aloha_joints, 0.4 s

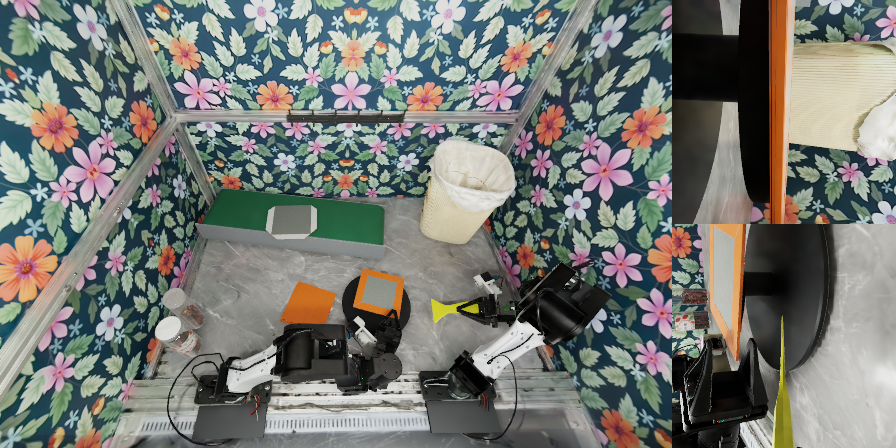R joints -53 107 54 -90 -46 -69, 175 -340 109, 23 88 -42, 1 -44 -90, 7. L joints -89 133 56 68 -67 -100, 169 -140 76, 93 -36 -6, 6 -1 100, 45. Camera -146 42 898, 64 -2 -77, -2 -100 1
[-1.545, 2.319, 0.971, 1.180, -1.177, -1.747, 0.48, -0.922, 1.859, 0.935, -1.572, -0.796, -1.205, 0.08]

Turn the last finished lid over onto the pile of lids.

[-1.545, 2.319, 0.972, 1.162, -1.173, -1.747, 0.49, -0.925, 1.857, 0.937, -1.650, -0.794, -1.198, 0.00]
